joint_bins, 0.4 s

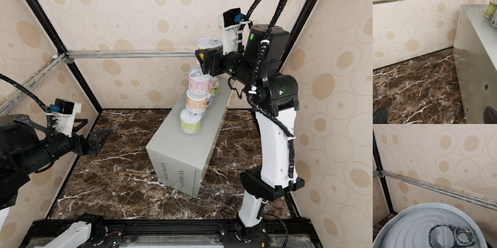R joints 18 107 160 -55 -11 -1, 409 -136 592, 86 50 -4, 50 -86 -1, 75. L joints -10 52 87 -57 14 6, 245 221 428, 84 -38 -38, -41 -91 0, 97. Camera -57 -59 799, 64 -1 -77, -2 -100 0

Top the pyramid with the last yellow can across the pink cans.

127 125 117 135 127 128 153 128 128 128 128 128 128 254
